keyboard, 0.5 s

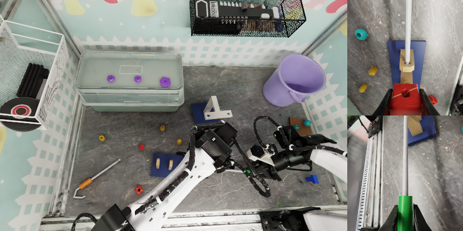R 337 666 63, -72 64 -28, 9 48 87, 19. L 112 616 87, 1 100 1, -10 1 -99, 32. Camera 750, 6 91 40, 100 -7 0

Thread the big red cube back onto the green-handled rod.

R> a5 f1 w2 x19 L> x32
